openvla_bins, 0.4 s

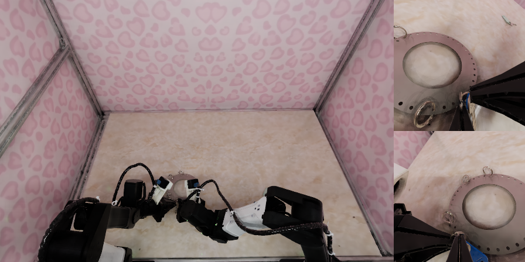R -61 266 865, -53 -17 83, 84 0 54, 2. L -91 283 881, 76 9 64, 59 31 -75, 2. Camera 879, -1 -64 -77

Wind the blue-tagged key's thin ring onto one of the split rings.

127 128 126 128 129 127 0 131 128 130 128 128 128 0
